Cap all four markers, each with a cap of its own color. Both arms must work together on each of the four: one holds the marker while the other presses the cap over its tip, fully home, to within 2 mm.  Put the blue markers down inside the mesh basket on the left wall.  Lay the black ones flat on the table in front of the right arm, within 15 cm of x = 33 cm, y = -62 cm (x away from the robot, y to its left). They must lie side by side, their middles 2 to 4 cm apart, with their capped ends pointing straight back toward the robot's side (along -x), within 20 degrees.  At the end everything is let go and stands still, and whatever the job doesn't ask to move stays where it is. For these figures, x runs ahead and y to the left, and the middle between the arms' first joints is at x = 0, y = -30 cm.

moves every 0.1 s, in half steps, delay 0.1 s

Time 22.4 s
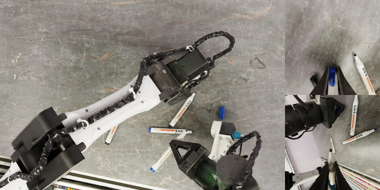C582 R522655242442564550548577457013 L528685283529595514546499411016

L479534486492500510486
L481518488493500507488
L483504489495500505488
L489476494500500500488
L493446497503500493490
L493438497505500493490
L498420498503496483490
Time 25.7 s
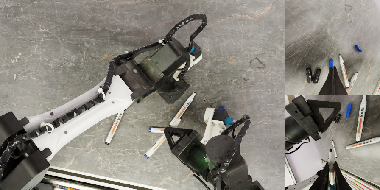C582 R518656249443566549548575455013 L529674281557582507558466426004

R512496469502498502490 L508486500506496519519
R516498460 L507492496508496529500
R515506462 L502504489504496530500
R514510467498498498490 L495510487505496536500
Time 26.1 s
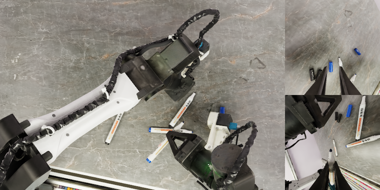C582 R520653247442563551547578458013 L532669283553584512561473426027

R512514469 L487514488504496540500
R510516471 L486512491506494538500
R508514478 L485516489506496540500
R505516485 L481526486505496542500
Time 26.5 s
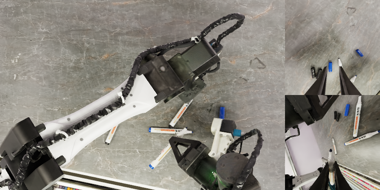C582 R521653244442562552546578458013 L534667283541590517564485425027

R503518487 L481534488501496535500
R503516487 L475540487498496529500
R502516487 L471536488497496523500
R502512489 L480524492497496515500
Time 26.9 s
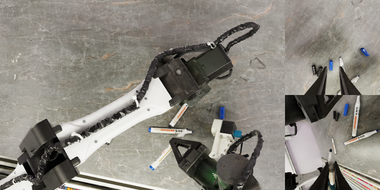C582 R521653243442563551547577458013 L534670282529594518565494425027

R501506494 L489514494500498508500
L493510493499498506500
L493508493499498506500
L494508493
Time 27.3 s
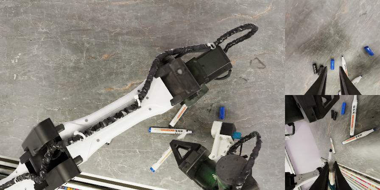C582 R522654242442564550547577457013 L533671282526595518566496425027

L495508495
L499506494
L499506496
hold
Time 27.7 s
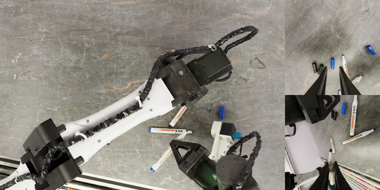C582 R522655242442564550548577457013 L532672281524596518567497425027

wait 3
L496524499498502502500
L493546495495506507500
L491566494494506509500
L486578493492504512500
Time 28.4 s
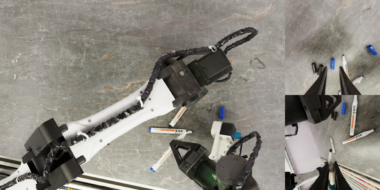C582 R522655242442564550548577457013 L532674281523596517567497425027

L486570491492504512500
L488554492494504509500
L491542494495504507500
L491536494495504505500
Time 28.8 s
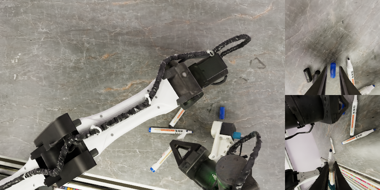C582 R522655242442564550548577457013 L530683280517598514566499425027

L491536494495504505500
L491538494495502505500
L491536494495502505493
L488540492495502507493
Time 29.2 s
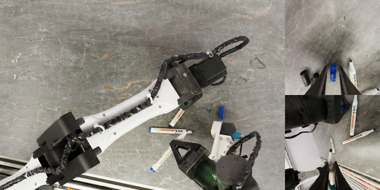C582 R522655242442564550548577457013 L530685280516598513566499425026

L489538494495502507488
L488538492495502507492
L488536492495504507482
L488534492495504507486
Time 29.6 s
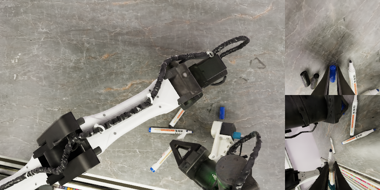C582 R522655242442564550548577457013 L530685280517598513566499425014

L489520494496502503488
L491506496498502500488
L496476499501502496488
L500448502504502491490
L502440502506502489490
L505420503502500481490
L507402505500498471490
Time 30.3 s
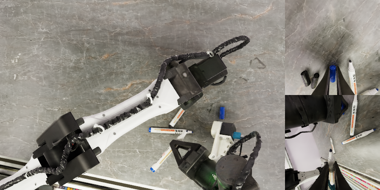C582 R522655242442564550548577457013 L530684280517598514566499425014

L509404504490494463490
L510418498481490457490
R494500509 L508434500472488453490
R488500519 L508444498468486452490
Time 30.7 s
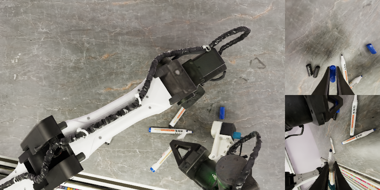C582 R522655242442564550548577457013 L532676279529595510567487427014

R474500540 L513444495465488450490
R461494561 L519436492464490446490
R458480576507500505490 L523428491466492444490
R462472581512502508490 L523422491466494442490
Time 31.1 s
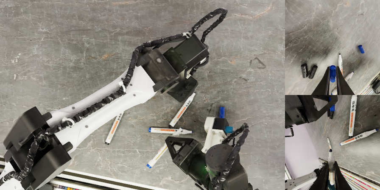C582 R518659246443569546551573454013 L531675279546589495569461439014

R475470566512502508490 L523420491466496442490
R487474554512502508490 L523420491464498442490
R494476538509502506490 L520418490464500442490
R494476530509500506490 L518416488464502442490
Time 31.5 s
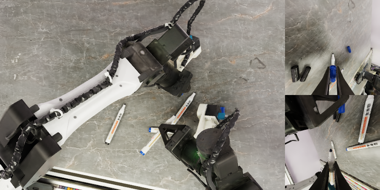C582 R515659251443567547550574455013 L532672279561578485564441451014

R493476526507500505490 L516414487464506442490
R495476524507500505490 L516408487464508442490
R495478524507500505490 L514406487466512442490
R496480521505500505490 L511410483464514442490
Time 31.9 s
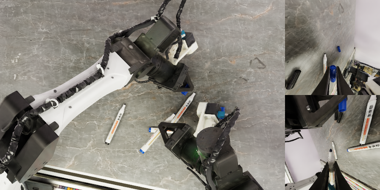C582 R515658252443567548550575456013 L534668279575561474552421466014

R496482519505500505490 L506416480464516444490
R496486511 L502424479462520446490
R497494505 L496436472471518457490
L490450469481516465490
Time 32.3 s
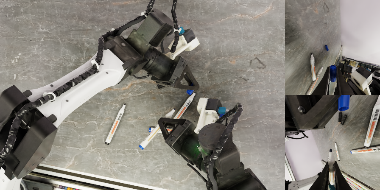C582 R515656255441564549548577458013 L536659278585536462531407481014

L485468466485514475490
L483466469489512478490
L487456474498510478490
L485454475500510480490
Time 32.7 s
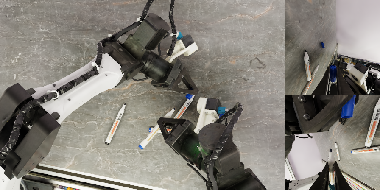C582 R514656255441564549548577458013 L535661274586530458528405488014

L484450473502508481490
L485444478505508483490
L489440484507508482490
L492440489509508482490
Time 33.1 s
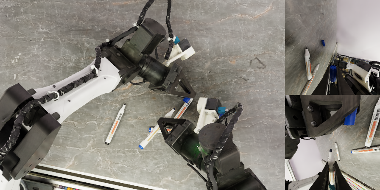C582 R514656255441564549548577458013 L534662273586529458527404490014

L492444489507508482490
L490446490507508482490
L492446489507508482490
L492452489507508484490
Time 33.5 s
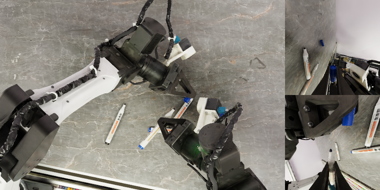C582 R515656255441564549548577458013 L534660272586527457525404489014

L494468491504506489490
L495488495501504494490
L497506496
L498512498
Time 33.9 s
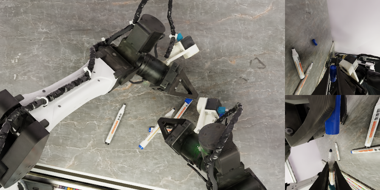C582 R515656255441564549548577458013 L533653271586523455518403486014

L498510502
L500508502
L501508504
L500508502
L501508504
L501506504
L500506502
L500506502
L500506502
L500506502
L500506502
L500506502
L500506502
L500506502
L500506502
R506500507 L490508510
R511500512 L483512518
R511498514 L481512518
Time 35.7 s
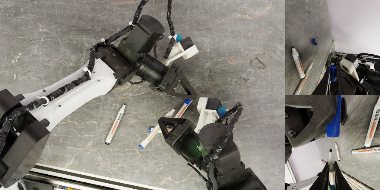C582 R516656256442564550548577457013 L532654272587523455518403486014

R506498509 L487506509
R501496504 L496498499
L501492494
L503492493
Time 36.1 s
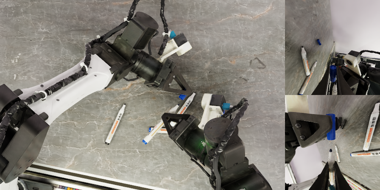C582 R517656258442564551548577457013 L530656274587524457520403487014

R497500495 L503490493
R497500495 L503490493
R502500500 L503490495
R505500505 L503490495
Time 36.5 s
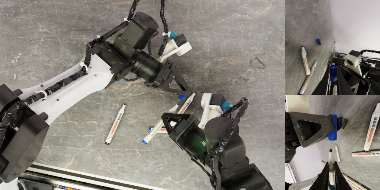C582 R517656258441564550548577458013 L530656274587524456520403487014

R510502508 L502494498
R510504508
R509504506
R512502510
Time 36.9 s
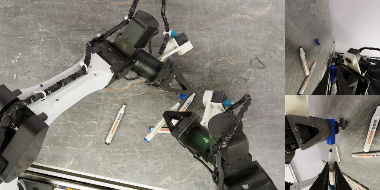C582 R518656259441564549548577458013 L530655274587523456519403486014

R510500510
R508500509
R507500507 L498504498
R509500506501506496490
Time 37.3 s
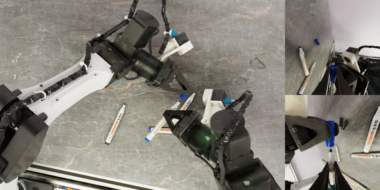C582 R518656259439563548548577458013 L530655274587522455518403486014

R509500506501506496490
R509500506501506496490 L500504498
R507500505 L500504498
R507500505 L500504498
R507500505
R507500505
R507502505
R507500505
L498504502
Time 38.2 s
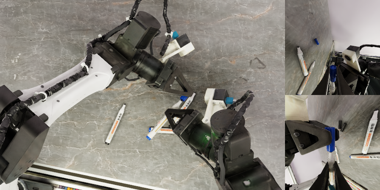C582 R519656260442565550549576458013 L531655273586522454518403486014

R497498496 L498504502
R497498496 L498504502
R497498496 L499504504
R497500496 L498504502
R497500496 L498504502
R497500496 L498504502
L498504502
L498504502
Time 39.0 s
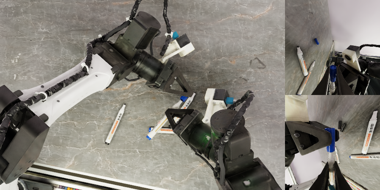C582 R519656260442565549549576458013 L531655272586522454518403487014

L499504504
L499502504
L499502504
L499502504
L498504500
L495506497
L490506490
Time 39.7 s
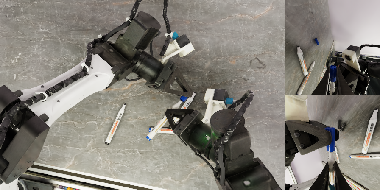C582 R519656260441565549548576457013 L531655272586522454518402487014

L485504485
R511492516508506498490 L480502473497500505490
R523484534515512495490 L479500466493502506490
R539476551521522492490 L481500459485506507490
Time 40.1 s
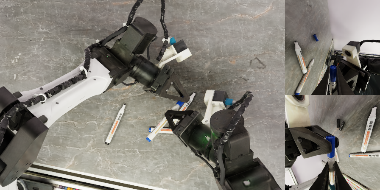C582 R519657260442565548548576455013 L528656268585519451516402488014

R552470567528528486490 L482500451477510509490
R568462582533536483490 L477500439469516510490
R585454597541546479490 L475498426462520512490
R583454595539544480490 L475498430462518512490
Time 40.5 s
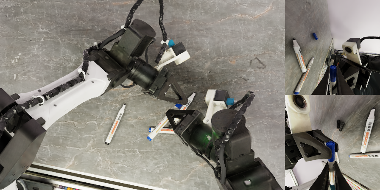C582 R520657260442565548548576455013 L528656268585519451515402488014

R580454594539544480490 L474498434462518512490
R562462575532534485490 L477498450471512510490
R545472558526524488490 L483500465479508508490
R545472560526524488490 L483500465479508508490
R532478547521518492490 L487500476487504509490
R521482534517512492490 L492500483491502508490
R513486526513508495490 L494500491495500507490
R513486526513508495490 L494500491497500507490
R508488519512504498490 L495500497499498506490
R504490511510502498490 L496500503501496506490
R499492506508500498490 L497498507503494505490
R496494503506498501490 L498498511505492505490
R493496497504496501490 L499498515507492507490
R491496494502494502490 L500498518509490506490
R485498489500492502490 L501496522511490506490
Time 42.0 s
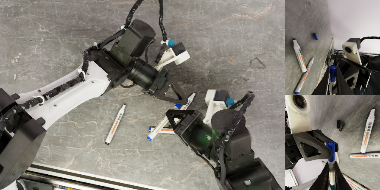C582 R520657260442565548548576455013 L528656268585519451516402489014

R485498489500492502490 L501496524511490504490
R488498490500492502490 L501496522511490504490
R488498490500492502490 L501496522511490504490
R488498490500492502490 L502496522511490504490
R488498490500492502490 L501496522511490504490
R488498490500492502490 L501496522511490504490
R488498490500492502490 L501496522511490504490
R490498492500494502490 L501496522511490504490
R493498493500494502490 L502494522511490504490
R498496500502498502514 L499496515507492505490
R504494507506502499513 L498496509505494505490
R504494507504502499511 L500496508505494505490
R507502507 L502486498
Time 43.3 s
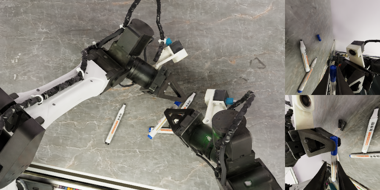C582 R519656260440564549548577458024 L527658270586524456520403488014

R511506504 L506480489503506495490
R515506501497506496500 L507476484503508493490
R519498494497506496500 L496466489509504492490
R524494487495506497500 L485456495513498491490
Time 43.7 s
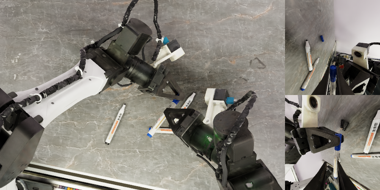C582 R519654260439562550548578461024 L526659271587526457523403488014

R533498483493506493500 L462442504521490492490
R541504483490506490500 L444422516531482492490
R538514486490506490500 L451416520534484489490
R536518488489506486500 L450414525537482490490
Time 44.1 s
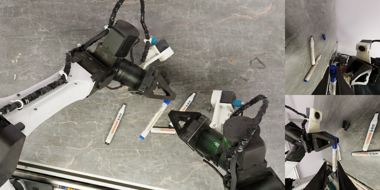C582 R521650258439561551548579463024 L519656272589530465526405486014

R535520493491506484500 L449424521538482494490
R536520497491506484500 L450440514532484497490
R540520504492506479500 L444436518533482499490
R543520510495506475500 L440434518533480501490
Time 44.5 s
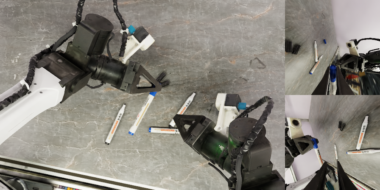C582 R524651256441564549553576463024 L510648276592534480529408474014

R539520512495506475500 L446440513531482502490
R544528514494504473500 L442438516531482502490
R546534513492504469500 L440438518533480503490
R546536513490506471500 L446446515529482504490
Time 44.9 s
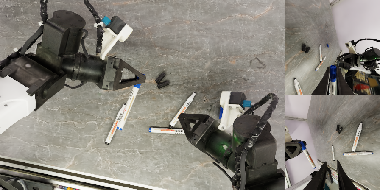C582 R528651257446568549559573466024 L500640279592539496535413466014

R545536511490504469500 L442442514530482506490
R547536511490504469500 L440438516530480506490
R545534511490504471500 L444446514528482507490
R545534511488504470500 L440444514528480508490
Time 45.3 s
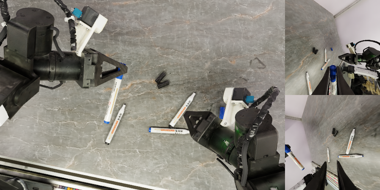C582 R531653259452573548568566468024 L490633283590542512543419460014

R547536509488504470500 L438442515529480510490
R545534509488504470500 L444448514526482509490
R548536506488502470500 L440440514529482510490
R550536506486502470500 L438436517531480512490
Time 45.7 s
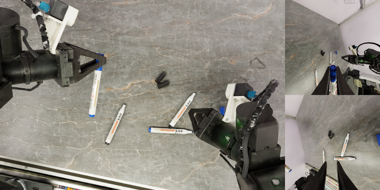C582 R535655260458578547575559469024 L480628286585546527553427458014

R548534506486502472500 L444436518531482510490
R548536504486502470500 L441424522533480512490
R548536504486500470500 L440416525535480511490
R546534503484500471500 L444416524533482512490
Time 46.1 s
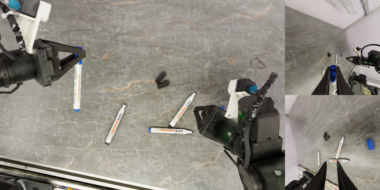C582 R539657262464582544581551472024 L469624289577549541564435459014

R547534503484500471500 L441412522535480513490
R549536502484500471500 L439410523535480513490
R547536499484500473500 L443416522533480514490
R549536498482500471500 L439412523534480516490
